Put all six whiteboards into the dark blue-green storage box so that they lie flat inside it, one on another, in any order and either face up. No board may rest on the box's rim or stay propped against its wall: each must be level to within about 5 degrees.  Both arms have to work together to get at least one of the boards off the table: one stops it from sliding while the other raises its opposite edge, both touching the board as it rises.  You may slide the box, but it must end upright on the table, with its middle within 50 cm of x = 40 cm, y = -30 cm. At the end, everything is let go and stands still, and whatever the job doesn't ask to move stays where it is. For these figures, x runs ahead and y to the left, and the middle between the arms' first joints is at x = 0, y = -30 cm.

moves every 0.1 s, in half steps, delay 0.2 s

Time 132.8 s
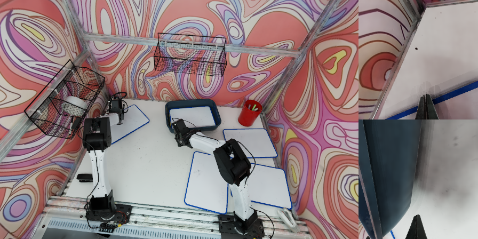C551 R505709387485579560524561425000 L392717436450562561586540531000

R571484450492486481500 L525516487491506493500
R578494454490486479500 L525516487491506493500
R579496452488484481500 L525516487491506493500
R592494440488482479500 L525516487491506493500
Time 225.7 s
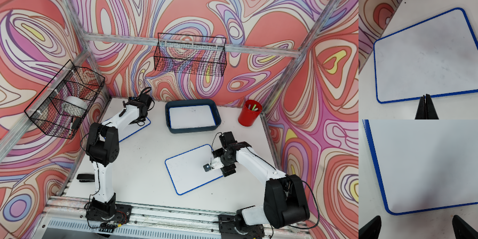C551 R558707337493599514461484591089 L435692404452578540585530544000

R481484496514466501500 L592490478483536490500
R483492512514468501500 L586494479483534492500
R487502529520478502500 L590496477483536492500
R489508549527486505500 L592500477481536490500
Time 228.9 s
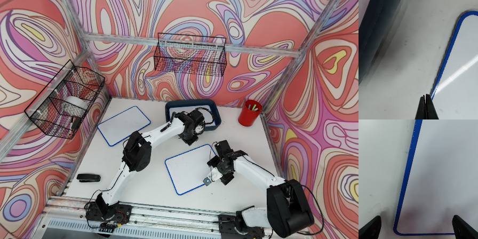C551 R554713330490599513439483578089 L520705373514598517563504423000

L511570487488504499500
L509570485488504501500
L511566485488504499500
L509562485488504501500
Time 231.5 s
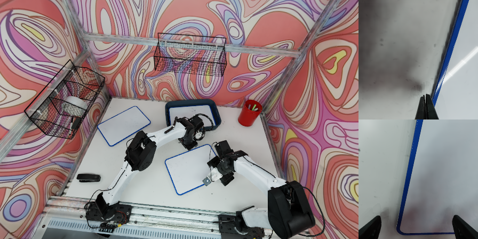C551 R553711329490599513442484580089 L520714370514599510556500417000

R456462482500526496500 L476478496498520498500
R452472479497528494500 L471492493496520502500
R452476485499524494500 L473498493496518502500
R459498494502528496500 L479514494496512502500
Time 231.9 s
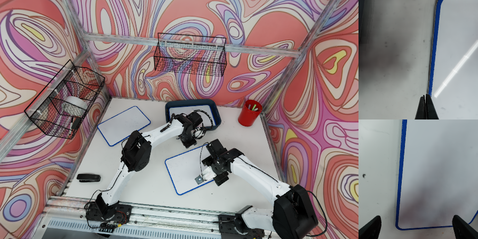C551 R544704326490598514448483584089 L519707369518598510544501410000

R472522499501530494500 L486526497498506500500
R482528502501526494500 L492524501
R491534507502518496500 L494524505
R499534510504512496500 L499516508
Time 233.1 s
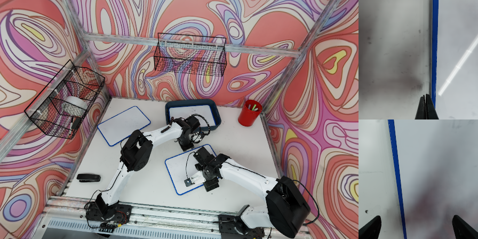C551 R536711322494599514462485591089 L517715368517598508538501407000

R497510510 L492502503
R499508510 L496500502
R499508508
R501508508
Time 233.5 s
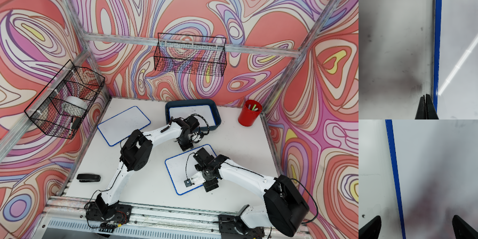C551 R536712322493599514462485591089 L516715368517598507538500408000

R501508508
R501506506
R500502504
hold
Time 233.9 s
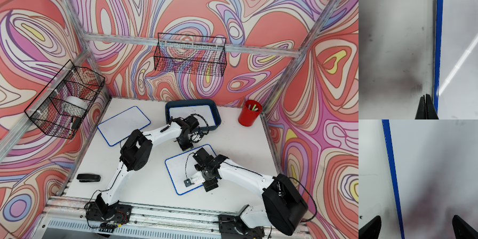C551 R536713323495599514462485591089 L516715368517598507538500408000

hold
hold
hold
hold
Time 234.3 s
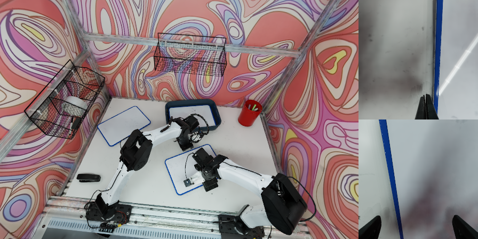C551 R536713323495599515462484591089 L516715368517598507538500408000

R498506500 L500504500
R498514500 L500510500
R500520500 L500514500
R502522498 L500520498
R500522498 L500522498
R498520500 L500524500
R500520500 L500522500
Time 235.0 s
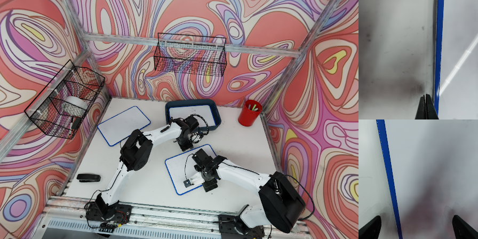C551 R536716323496599515462484591089 L516716368517598507538500408000

R500520500 L500522500
R500518500 L500520500
R500520500 L500518500
R498520502 L501514494
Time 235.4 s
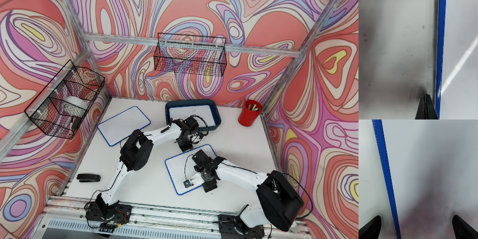C551 R536717323496599515462484591089 L516718368518598508538500408000

R498520504 L503512488
R498520504 L506512477
R498520504 L509510471
R498520504 L514506464
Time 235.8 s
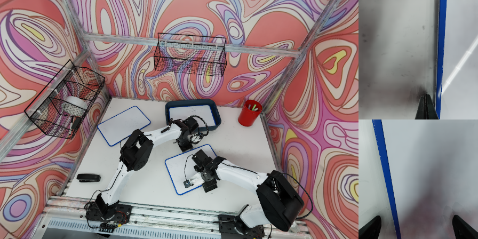C551 R536717323496599515462484591089 L516719368518598507538500408000

R498520504 L518506458
R498520504 L518506458
R498520504 L514506464
R498520504 L511506469
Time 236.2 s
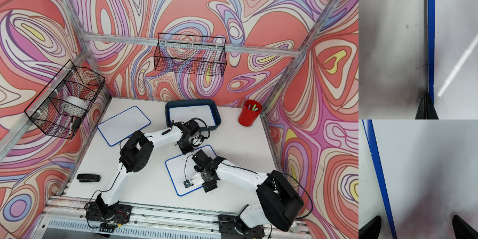C551 R536717323496599515462484591089 L518719364518598508537500407000

R498520504 L506506477
R497516508504502502500 L508506475
R493514513506502503500 L508508475
R493514515506500503500 L508508475
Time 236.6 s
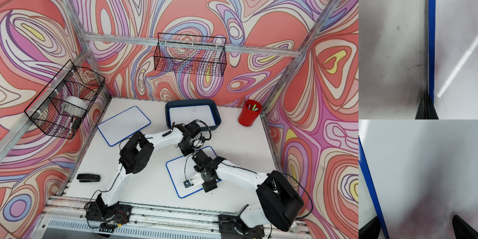C551 R536717323496599515462484591089 L519719363518598509538502408000

R492510519509500505500 L507508473
R490506523511500507500 L507506473
R490508523511500507500 L507508473
R490508523511500507500 L507508473494500501500
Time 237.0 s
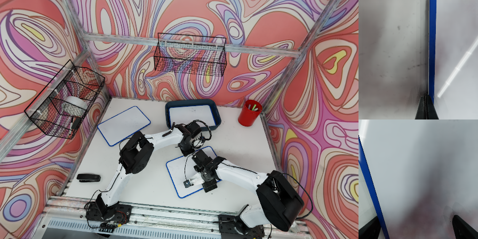C551 R536717323496599515462484591089 L519719363517598510539502408000

R488508521511500507500 L507508473492502499500
R488508521511500507500 L507506473492502499500
R490508521511500507500 L508506475492504499500
R490508523511500507500 L510506477492504499500
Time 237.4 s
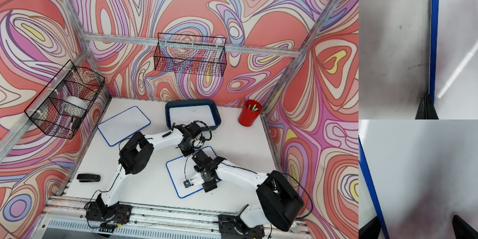C551 R536717323496599515462484591089 L519719363517598512540504409000

R490508523511500507500 L510506477492504499500
R488508521511500505500 L510506477492504499500
R488508521511500507500 L508506477492504499500
R490508523511500507500 L508506477492506499500
R488508521511500507500 L508506477492506499500
R488508521511500507500 L510506477492506499500
R488508521511500507500 L510506477492506499500
R488508521511500507500 L510506477492506499500
R487502529519502510500 L510506477492506499500
R484496540526502513500 L510506477492506499500
R484492540532502515500 L510506477492506499500
R484488540534502515500 L512506477492506499500
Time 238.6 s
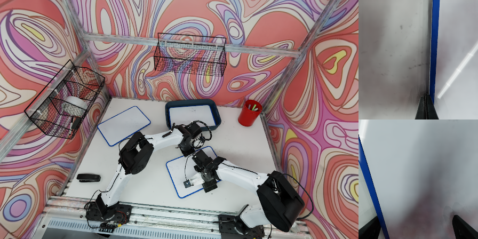C551 R536717323495599516462483591089 L519719363517598512541504409000

R486484538538502514500 L512506477492506499500
R486480538540504516500 L512508477492506499500
R488476535540504516500 L512510477492504499500
R490470535540504516500 L510512477492504499500
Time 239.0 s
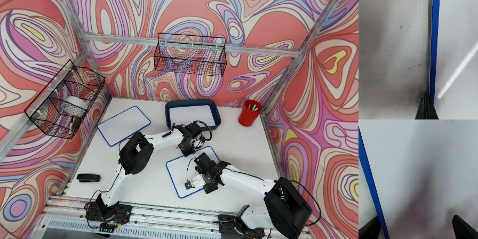C551 R536716323490597524462474589089 L519719363517598512541504409000

R491464533540504516500 L510514477492506499500
R491456531542506516500 L510516477492506499500
R489448531542506516500 L508518479492504499500
R485438534544506518500 L504520483492504499500
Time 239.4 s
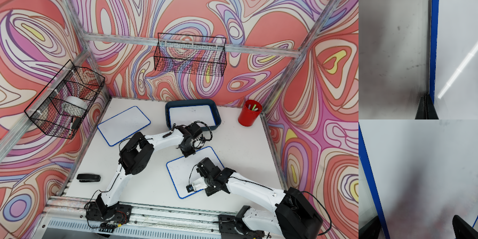C551 R537715322487593534463463585089 L519719362517598512540504409000

R482430538544506522500 L499522490492502499500
R480424538547506525500 L495522492492502501500
R480422538547506525500 L495524492492502501500
R480418538547506525500 L495524494492502501500
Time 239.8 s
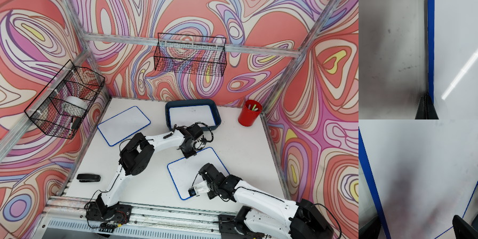C551 R539712320485588544463453580090 L520719361518598512539504408000

R480418538547506525495 L494524497492502501500
R480418536547506527495 L494526497492502501500
R478416536547506527493 L492526499492502501500
R474414537545504530500 L492526501492502501500
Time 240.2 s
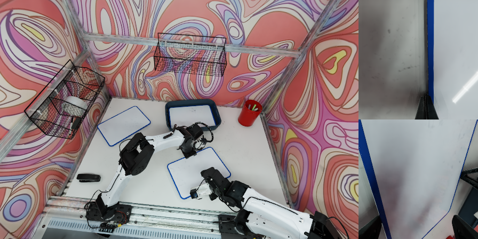C551 R539707320480581555464442573087 L520719361518598511539504408000

R471410547541506528490 L492526501492502501500
R468404558539508528492 L490528503492502501500
R463400568535508529485 L490528503492502501500
R459396573533506527489 L489526507492502503500
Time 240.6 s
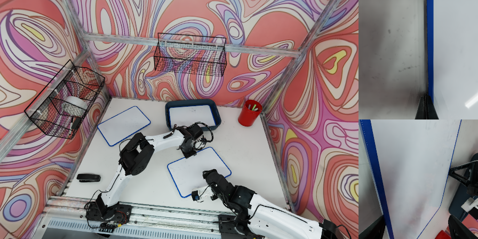C551 R539703320476575562465434567077 L521719361518598511539503408000

R461402566531504525494 L487526509492500503500
R464420558524502520489 L485526512494500505500
R473436547520500516489 L484526516
R476442545518500514494 L484528518499500506500
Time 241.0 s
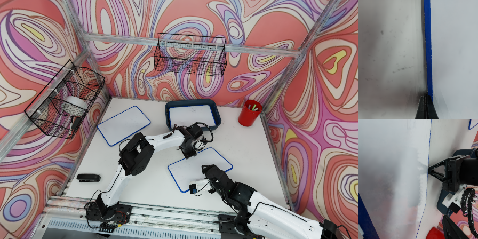C551 R536695326473568569471427562062 L521719359520598508539500408000

R476446539516500514500 L482528520501498506500
R477452534513500513488 L482528522501498508500
R477454534514500515488 L482526522501498508500
R481460528514500515477 L484526520501498506500
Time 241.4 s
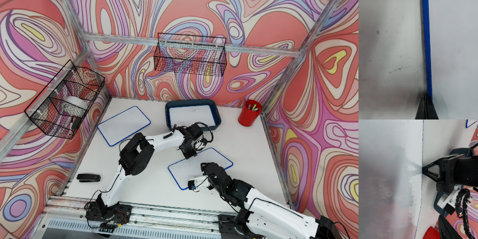C551 R535694329475567569471426561052 L522719358521598507538498408000

R482466522514498515483 L486524518503500506500
R484466520513498513490 L487524515503498506500
R486468518513496509500 L489524507501500506500
R486470516513496509500 L489524507501498506500
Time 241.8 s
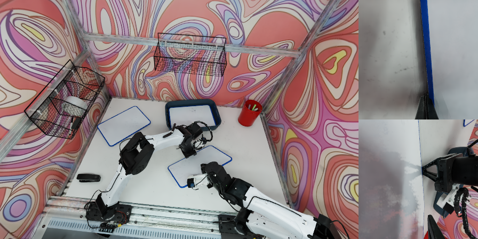C551 R534694331474567570474425561027 L521719360521598507538498408000

R486470516513496509500 L489524507501500506500
R487470515513496507500 L490524505501500506500
R487470515513496509500 L490524505501500506500
R487474515513496507500 L490524505501500506500
R491480511509496505500 L490524505501498506500
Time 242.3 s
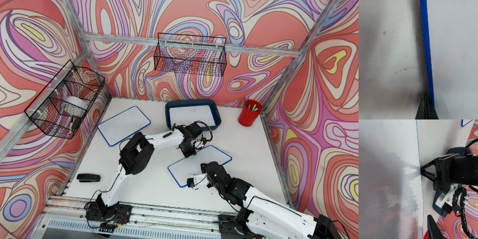C551 R534693331473565571475424560027 L521719360521598507538498407000

R495486507506498501500 L490524503501498506500
R494488505506498503500 L490522503501498506500
R494488505506498503500 L492522503501498506500
R494488505 L490522503501498506500
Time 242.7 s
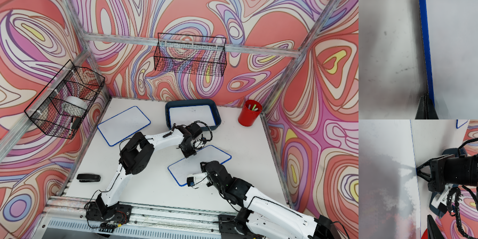C551 R533691332472564572475423558027 L521719360521598507538499407000

R494490505 L490522503501498506500
R496492504 L490524501501498506500
R496492504 L490522501501500506500
R496494502 L490522501501498506500
